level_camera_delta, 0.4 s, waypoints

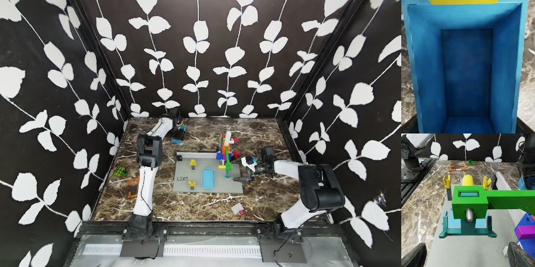R 181 763 380, -97 25 2, 1 -3 100, 87. L -149 851 658, 6 97 24, 97 -1 -23, 79. Camera 883, 1 77 63, 100 -1 0

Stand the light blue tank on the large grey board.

R500500500500500500501 L500498502501500500497
